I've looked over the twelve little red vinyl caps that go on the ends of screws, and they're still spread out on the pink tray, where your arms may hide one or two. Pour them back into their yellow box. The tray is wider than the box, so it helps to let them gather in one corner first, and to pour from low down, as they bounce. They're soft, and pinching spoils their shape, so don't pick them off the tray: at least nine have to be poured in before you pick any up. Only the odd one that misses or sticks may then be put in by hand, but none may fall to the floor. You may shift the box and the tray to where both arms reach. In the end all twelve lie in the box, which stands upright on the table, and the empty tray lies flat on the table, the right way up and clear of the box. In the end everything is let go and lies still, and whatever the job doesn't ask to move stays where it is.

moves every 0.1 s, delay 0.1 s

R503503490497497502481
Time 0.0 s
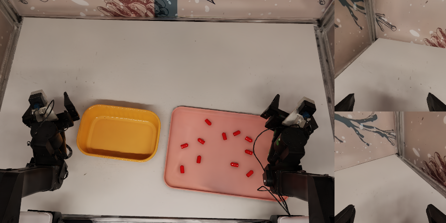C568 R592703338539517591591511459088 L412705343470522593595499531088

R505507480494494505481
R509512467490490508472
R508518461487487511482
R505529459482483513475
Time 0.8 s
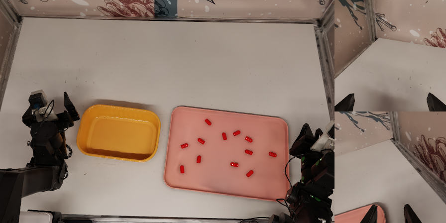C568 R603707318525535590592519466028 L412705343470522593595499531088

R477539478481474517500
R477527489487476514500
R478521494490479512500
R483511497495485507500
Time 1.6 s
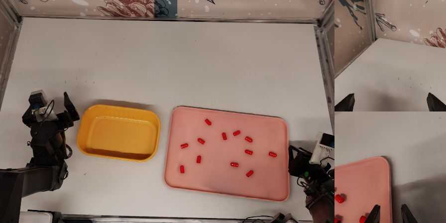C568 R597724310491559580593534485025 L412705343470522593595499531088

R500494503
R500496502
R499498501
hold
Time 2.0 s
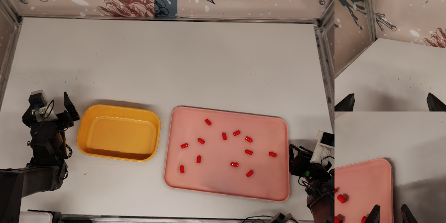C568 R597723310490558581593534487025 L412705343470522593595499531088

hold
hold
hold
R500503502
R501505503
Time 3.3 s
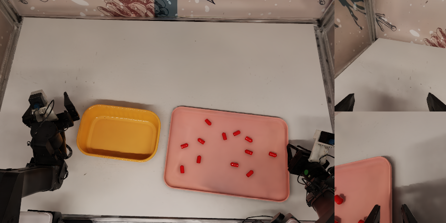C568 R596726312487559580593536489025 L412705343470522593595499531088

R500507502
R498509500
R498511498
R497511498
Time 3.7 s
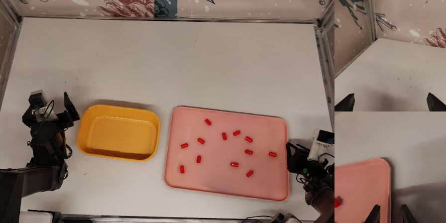C568 R596728313487558580593535490025 L412705343470522593595499531088

R497511498
R497510499
R497510498
R498510498
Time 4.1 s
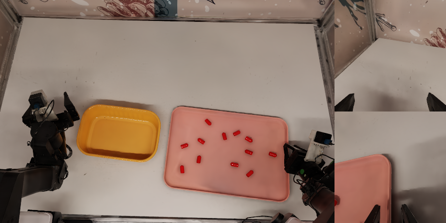C568 R595730313487558580593535490025 L412705343470522593595499531088

R498510499
R498509499
R497510498
R496513496498503500500
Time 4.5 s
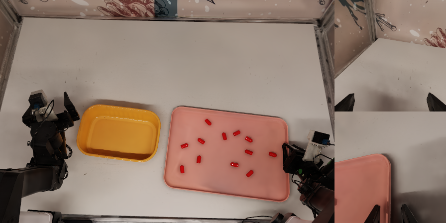C568 R595732314487557581593534490025 L412705343470522593595499531088

R495514495497503501500
R495514493496503502500
R500500500500500500500
R500500500
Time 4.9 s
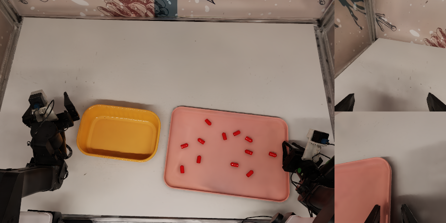C568 R596732315488555583594533492025 L412705343470522593595499531088

hold
hold
hold
hold
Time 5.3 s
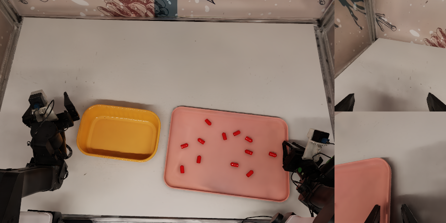C568 R596732316488555583594533492025 L412705343470522593595499531088

R499501499500500500475
R499501499500500500475
R500501499500501499491
R500501498500501499495
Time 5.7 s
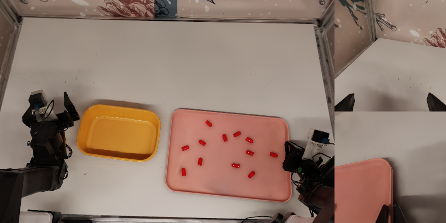C568 R595731316487555583594534492006 L412705343470522593595499531088

R500501498500501499495
R500501499500501499495
R500495499497502501495
R499488500495503503495
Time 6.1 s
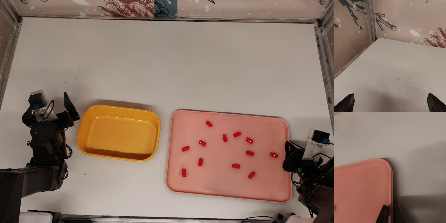C568 R596731316488555583594533492005 L412705343470522593595499531088

R498472501495503505495
R497460504496502507495
R494450504497501510495
R489449501495501514495
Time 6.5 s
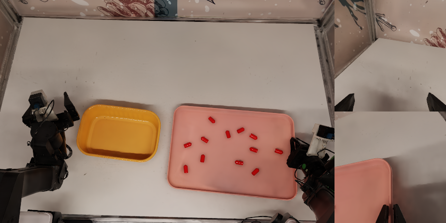C568 R597721317492555583595528490005 L412705343470522593595499531088

R485453500494501516495
R482456499494500517495
R482468500494500516495
R483476501495501514495
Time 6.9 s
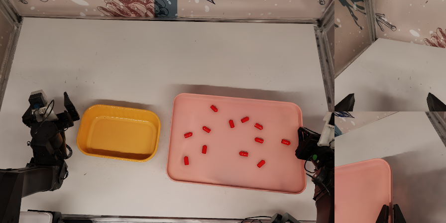C568 R596705319490555583594532490005 L412705343470522593595499531088

R478484506497500511495
R475485511498501509495
R470481518500500506495
R468476522501501504495
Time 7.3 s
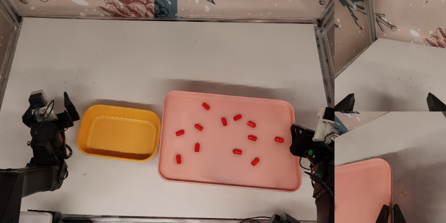C568 R589704320484559579593537491005 L412705343470522593595499531088

R466472526503502502495
R466469529504504501495
R470468530505505501495
R474468531506506502495
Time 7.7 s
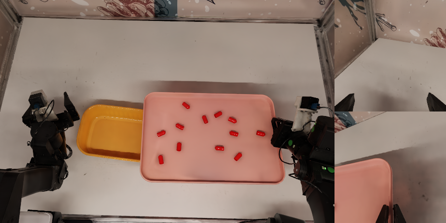C568 R575702325481562576594534496005 L412705343470522593595499531088

R483470528506507503495
R487471524507506503495
R494473520508506504495
R497473517508505505495
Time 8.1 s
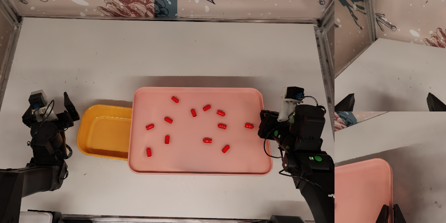C568 R568700329484564575595531494005 L412705343470522593595499531088

R499474515508504505495
R498474515508503506495
R497474514508502506495
R496474514508502506495
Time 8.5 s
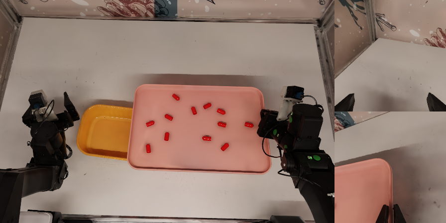C568 R569700330486565575595530492005 L412705343470522593595499531088

R496476513508501505495
R496484509506500504495
R497493504503499502495
R497499500
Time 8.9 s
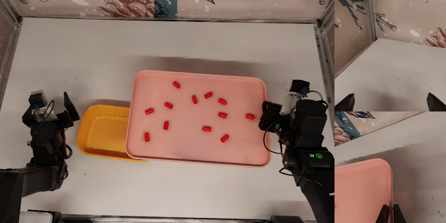C568 R569694334486558580594534492005 L412705343470522593595499531088

R498500499
hold
hold
hold
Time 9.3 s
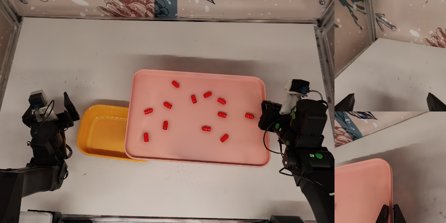C568 R568693334484558580593535493005 L412705343470522593595499531088

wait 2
R496495499500500497495
R493490499500500494495
R487479499500500488495
R486472498501502484495
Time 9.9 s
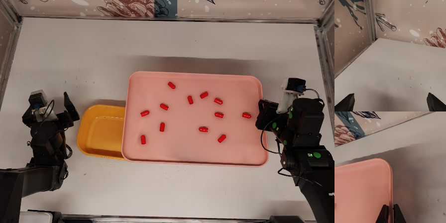C568 R565691334483558580594534496005 L412705343470522593595499531088

R488471497500503482495
R493476497499505481495
R503485498498506483495
R508493500497506484495
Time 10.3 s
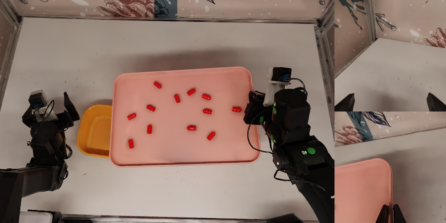C568 R555679335487556582598521501005 L412705343470522593595499531088

R510497501497506486495
R507496503498504487495
R504492505499502489495
R503490507500501490495
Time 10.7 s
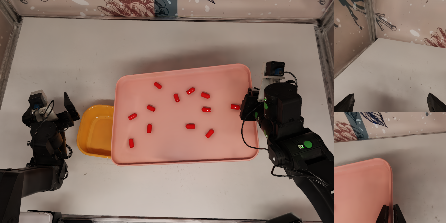C568 R554676336494559581599511500005 L412705343470522593595499531088

R501490508500501491495
R500491508500500491495
R499493508500500491495
R499493508500500491495
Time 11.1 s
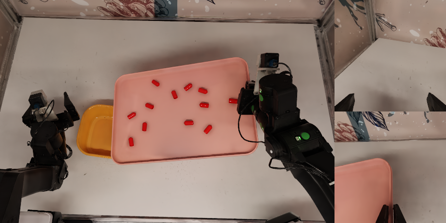C568 R552673339495559581600506502005 L412705343470522593595499531088

R499493509500500491495
R499493510500499491495
R499493510500499492495
R498494509500499492495
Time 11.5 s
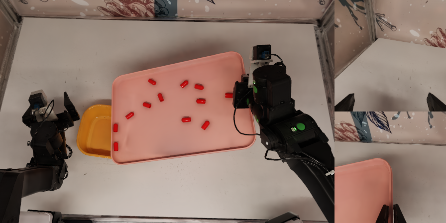C568 R549670342494559581600502506005 L412705343470522593595499531088

R498495509500499493495
R498496509500499493495
R499496509500499493495
R499496508500499493495
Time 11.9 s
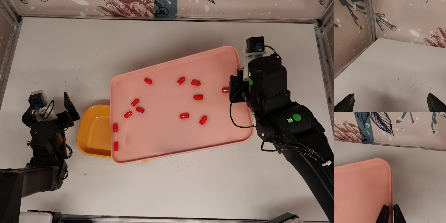C568 R546668345494559581600498509005 L412705343470522593595499531088

R499497507501499493495
R500497507501500494495
R500498507501500494495
R501497507501501495495
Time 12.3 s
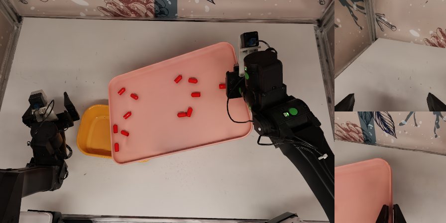C568 R544667348492559581599495513005 L412705343470522593595499531088

R499495511503501495495
R496492515505501496495
R491488524508500496495
R487483531511500497495
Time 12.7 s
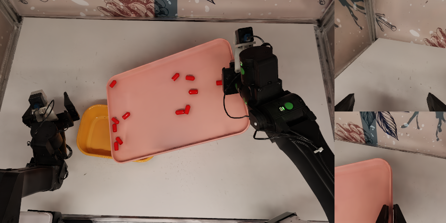C568 R542666351492558581599493515005 L412705343470522593595499531088

R486480533513500498495
R486478531514500499495
R489478526513500499495
R490479522513500499495
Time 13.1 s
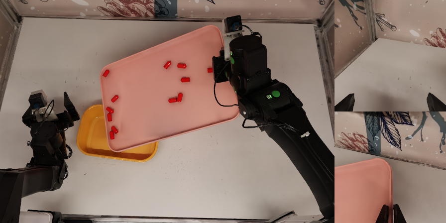C568 R536664359489552585598491518005 L412705343470522593595499531088

R491480520512500499495
R491483519511500499495
R491484521510499499495
R491484521510499500495
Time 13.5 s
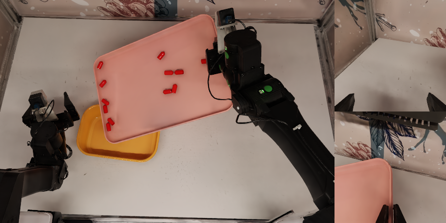C568 R532661364487545588597490520005 L412705343470522593595499531088

R490484521509499500495
R489484520509498500495
R488485520509498501495
R488486519509497501495
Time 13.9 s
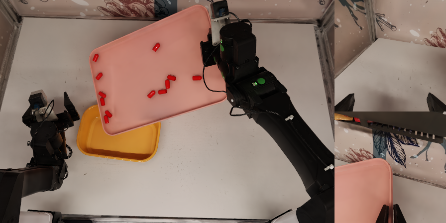C568 R528659370484540590597489522005 L412705343470522593595499531088

R488487518509497501495
R488486518509497501495
R489485517509497501495
R489485516509496501495
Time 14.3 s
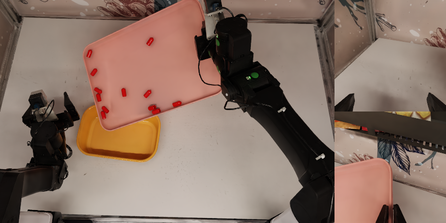C568 R524658375479536591596488526005 L412705343470522593595499531088

R490485514509496501495
R490485513509497501495
R492486512509497501495
R493486511510497502495
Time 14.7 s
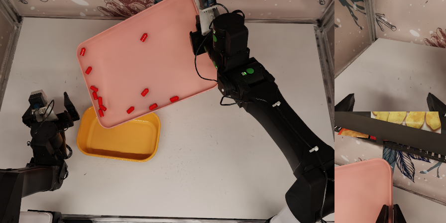C568 R520656378474531591594488531005 L412705343470522593595499531088

R495486508510497502495
R496486507510498503495
R499488504511498503495
R501492501510498502495
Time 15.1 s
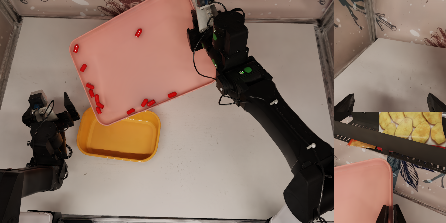C568 R517652379468524592593488536005 L412705343470522593595499531088

R506496496511498503495
R510494491513498504495
R516487486517497506495
R521474482520497508495
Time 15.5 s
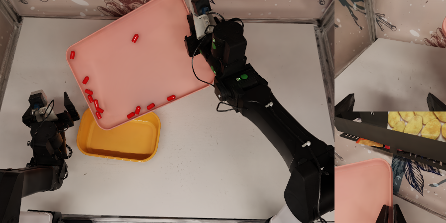C568 R515658378462519590590487541005 L412705343470522593595499531088

R526465480523497510495
R527462479525498511495
R525467479523497511495
R524473481521497510495
